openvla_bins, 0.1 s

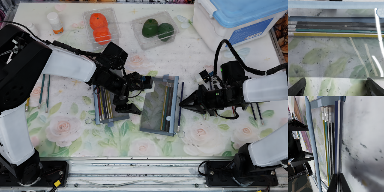R 134 28 762, -80 16 58, 58 49 66, 6. L -13 15 781, 67 45 59, -15 86 -48, 90. Camera 704, 2 -48 -88

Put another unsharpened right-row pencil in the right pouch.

125 132 130 127 127 126 0 128 128 128 128 128 128 245
